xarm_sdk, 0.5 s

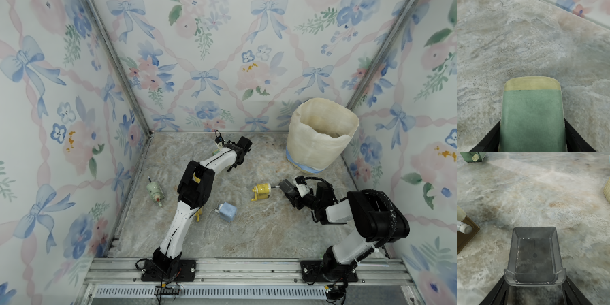R 332 -225 20, 70 48 -53, 56 -83 -2, 53. L 508 117 61, 56 43 -71, 58 -81 -3, 54. Camera -123 75 882, 63 0 -78, 0 -100 0
right.set_servo_cartesian([332.0, -225.4, 20.1, -178.1, -57.9, 32.7])
right.set_gripper_position(486)
left.set_servo_cartesian([508.5, 116.9, 61.1, -177.9, -45.0, 34.2])
left.set_gripper_position(495)

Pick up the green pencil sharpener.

right.set_servo_cartesian([332.2, -225.6, 20.1, -178.2, -57.9, 32.7])
right.set_gripper_position(698)
left.set_servo_cartesian([500.2, 118.1, 141.7, -180.9, -45.7, 33.9])
left.set_gripper_position(365)
